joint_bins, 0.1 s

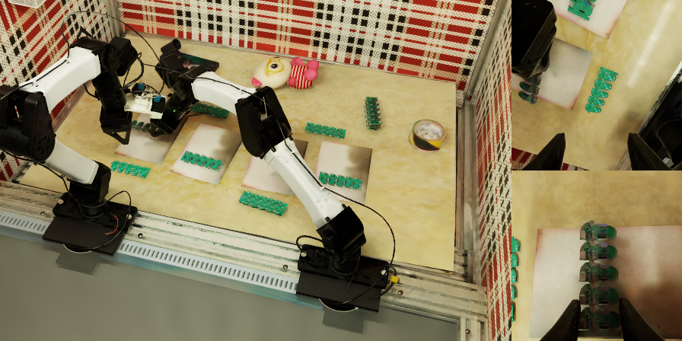R joints 58 153 139 -45 -17 -25, 292 254 47, 1 57 -82, 100 -4 -1, 36. L joints -7 61 54 -77 3 65, 166 275 148, 9 -6 -99, -95 -32 -7, 58. Camera -705 -290 1068, 66 18 -73, 26 -97 0

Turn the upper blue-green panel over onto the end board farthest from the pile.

128 129 127 129 128 128 74 130 131 119 136 127 137 167
